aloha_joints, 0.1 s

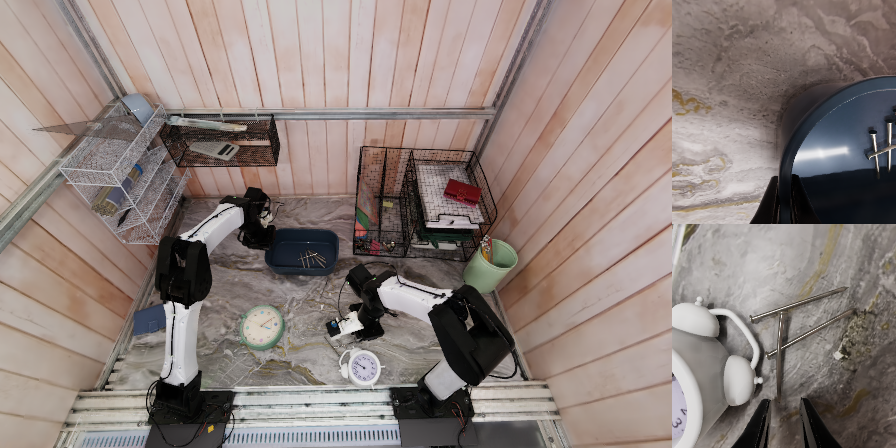R joints 34 90 46 -46 -19 -75, 166 -123 25, -19 28 -94, 94 34 -9, 20. L joints -14 131 111 -60 9 -12, 461 161 55, 12 -19 -98, -7 -98 18, 5. Camera -119 -63 882, 63 -1 -77, -2 -100 -1
[-0.247, 2.280, 1.930, -1.050, 0.158, -0.209, 0.06, 0.591, 1.569, 0.803, -0.796, -0.338, -1.309, 0.23]

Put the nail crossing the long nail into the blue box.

[-0.252, 2.287, 1.927, -1.053, 0.146, -0.224, 0.00, 0.600, 1.563, 0.801, -0.806, -0.345, -1.315, 0.24]
